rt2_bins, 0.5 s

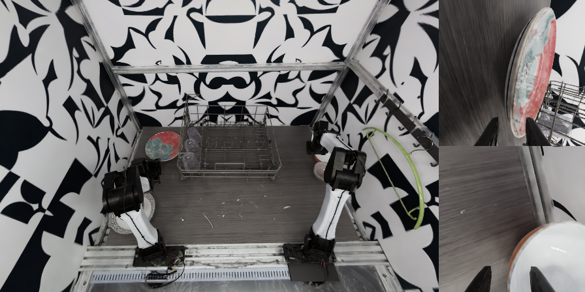R 489 -484 56, 30 -34 -89, -26 -93 27, 35. L 439 385 45, 87 -9 -49, 49 -5 87, 25. Camera -129 63 888, 63 -1 -78, -2 -100 0

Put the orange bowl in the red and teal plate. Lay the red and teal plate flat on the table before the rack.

0 128 128 128 128 128 128 218 132 128 126 129 129 128 184
